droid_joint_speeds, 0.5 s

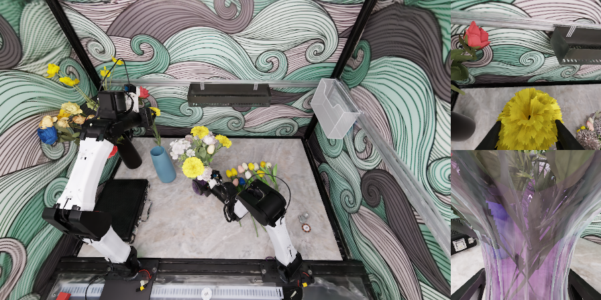R joints 43 123 45 80 -5 1, 369 55 126, 67 74 4, 74 -67 1, 80. L joints -5 97 118 -49 4 -6, 467 250 413, 87 -15 -47, -10 -99 13, 51. Camera -128 -65 886, 66 1 -75, 1 -100 0

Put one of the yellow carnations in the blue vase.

[0.00, 0.00, 0.00, 0.00, 0.00, 0.00, 0.36, 0.11, -0.05, -0.36, 0.17, 0.01, -0.03, 0.48]
